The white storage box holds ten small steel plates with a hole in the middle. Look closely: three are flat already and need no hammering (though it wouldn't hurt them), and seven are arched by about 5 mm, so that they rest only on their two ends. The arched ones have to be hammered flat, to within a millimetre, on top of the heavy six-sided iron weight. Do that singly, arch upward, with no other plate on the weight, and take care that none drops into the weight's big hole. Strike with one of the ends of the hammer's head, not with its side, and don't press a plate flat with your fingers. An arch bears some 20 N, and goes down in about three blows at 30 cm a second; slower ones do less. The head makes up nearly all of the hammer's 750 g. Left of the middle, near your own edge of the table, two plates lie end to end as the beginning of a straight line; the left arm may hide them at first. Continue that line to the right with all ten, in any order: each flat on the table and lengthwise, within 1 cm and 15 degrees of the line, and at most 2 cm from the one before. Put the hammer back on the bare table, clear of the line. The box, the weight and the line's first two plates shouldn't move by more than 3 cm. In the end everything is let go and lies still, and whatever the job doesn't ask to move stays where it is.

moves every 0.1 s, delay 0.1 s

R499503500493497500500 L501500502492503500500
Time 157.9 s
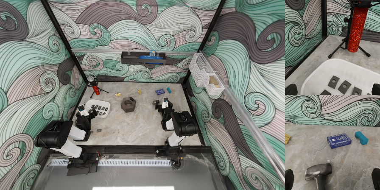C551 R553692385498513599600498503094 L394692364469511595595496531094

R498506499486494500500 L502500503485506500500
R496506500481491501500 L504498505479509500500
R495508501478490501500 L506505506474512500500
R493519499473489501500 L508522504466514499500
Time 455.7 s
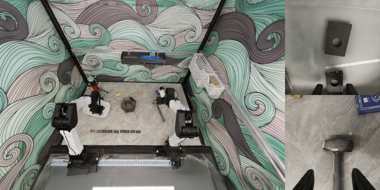C551 R546697392473574562595513527045 L411722368501599510599500484030

L500510501
L501507500
L500504501
L500502501
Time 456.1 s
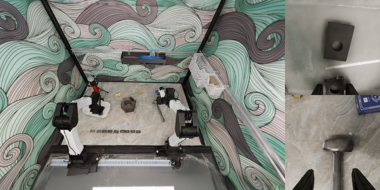C551 R546697392473574562595513527045 L411724368501600510599500484030

hold
hold
hold
hold
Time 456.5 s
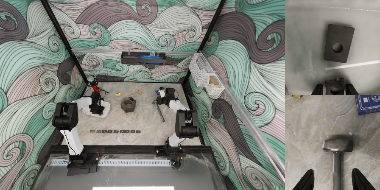C551 R546697392473574562595513527045 L411724369501599510599500484030

hold
hold
hold
L500500500499500500483
L500500500499500500483
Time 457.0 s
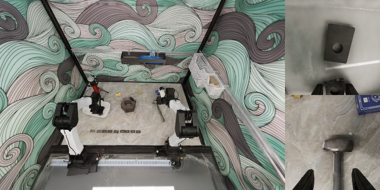C551 R546697392473574562595513527045 L411724369501599510599500484023

L500500500500500500490
L500500500500500500493
L500500500500500500493
L500500500500500500493
L500479500
L500457500
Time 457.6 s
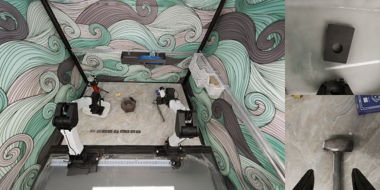C551 R546697392473574562595513527045 L411724368501600510599500484021

L501437501501505500490
L501422502503509499490
L512430494504515499490
L524446485504520499490
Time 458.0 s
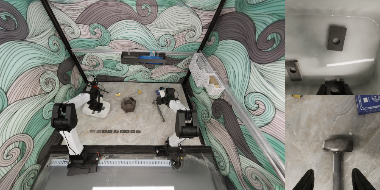C551 R546697392473574562595513527045 L411708371501599511598501480020

L536470477502521499490
L544484476502521498490
L545492477502520498490
L544492479503519497490
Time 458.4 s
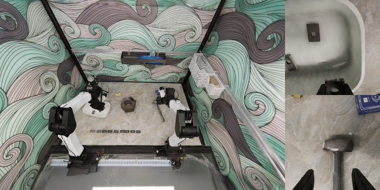C551 R546697392473574562595513527045 L423704364502600509592501461020

L544490484506518496490
L545489486507518495490
L546488486507518495490
L546489487507518495490
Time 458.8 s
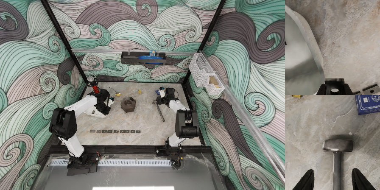C551 R546697392473574562595513527045 L436705357504600508584501446020

L546490486507518495490
L546490486507517495490
L546490486507517494490
L546489486507517494490
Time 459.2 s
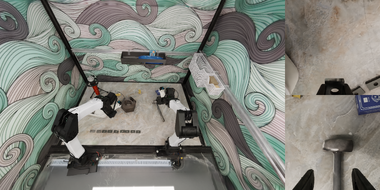C551 R546697392473574562595513527045 L449706352507599509573501432020

L546489486506517494490
L546490486506518494490
L546491486505518494490
L547492486505518494490
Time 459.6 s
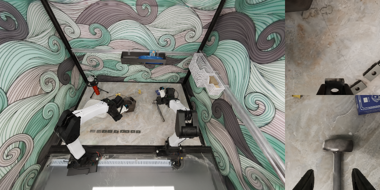C551 R546697392473574562595513527045 L462707346510599511561502420020

L548493487505518495490
L550494488505518495490
L551494489505518494490
L550493489505517494490
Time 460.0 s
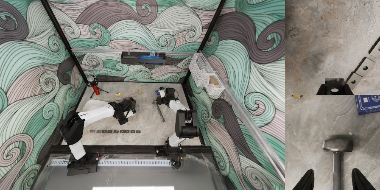C551 R546697392473574562595513527045 L475708340513599510546503411020

L549493489504517494490
L550492489504518494490
L550493488504518494490
L550493486504518495490
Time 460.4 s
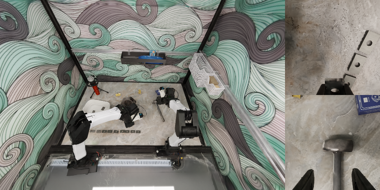C551 R546697392473574562595513527045 L489709335516598510531505405020

L550493485504519495490
L550493485503519495490
L548496485503519495490
L546498485503519495490
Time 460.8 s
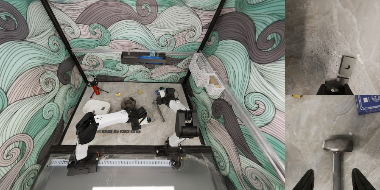C551 R546697392473574562595513527045 L503710331519598509514507401020

L536508487500515499490
L527513490498511502490
L519515494496508504490
L510513495496505505490
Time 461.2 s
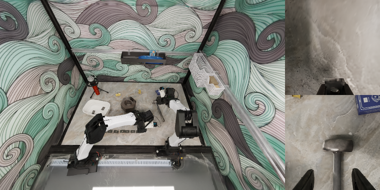C551 R546697392473574562595513527045 L512717328517598507503507400020

L506508495496504504490
L505504494497504502490
L505499495498504500490
L506499495498503500490
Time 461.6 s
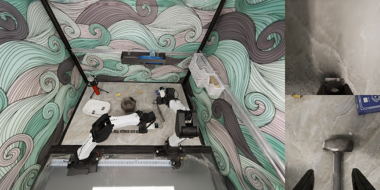C551 R546697392473574562595513527045 L512722328511599504502504400020

L507499495498503500490
L507500496498503500490
L506502495498503500490
L505502495498503500490
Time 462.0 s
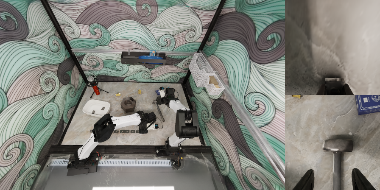C551 R546697392473574562595513527045 L512724328509600503502502400020

L506499496498503499490
L507496496499503498490
L506495496499503498490
L506495496499503498490
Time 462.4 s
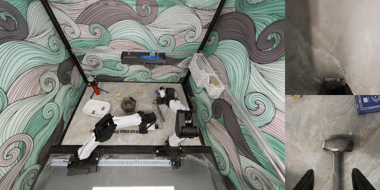C551 R546697392473574562595513527045 L512725328508600502502502400020

L506495496499503498490
L506495496499503498490
L505495496499503498490
L504496496
L502497498
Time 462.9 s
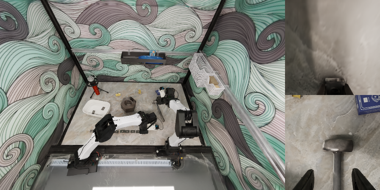C551 R546697392473574562595513527045 L513724327509600501499501400020

L501497499
L501497500
L501497501
L501497501
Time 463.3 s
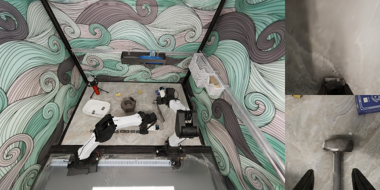C551 R546697392473574562595513527045 L513724327509600501499501400020

L500498501
hold
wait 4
L500499500500499500515
L500499501500499500515
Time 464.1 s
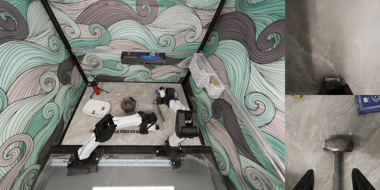C551 R546697392473574562595513527045 L514724327509600501499501400022

L500499501500499500512
hold
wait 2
L496482502
L492465503500497500500
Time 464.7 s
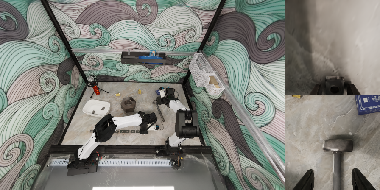C551 R546697392473574562595513527045 L513724327509600500499501400034

L481461507500493499500
L472460511500490499500
L462468515500486499500
L457478515499485501500
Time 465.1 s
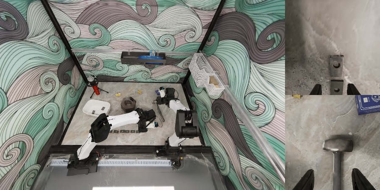C551 R546697392473574562595513527045 L508712329512599502505502400034

L456486512498485503500
L458486511498485502500
L459485511499485502500
L458484512499485501500
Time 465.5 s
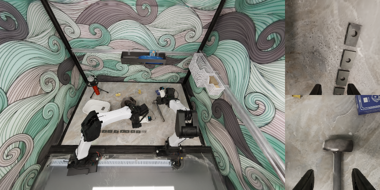C551 R546697392473574562595513527045 L495707334510599502520500402034

L457486513499485501496
L456490513499485501500
L455496512499485502500
L456499511499486502500
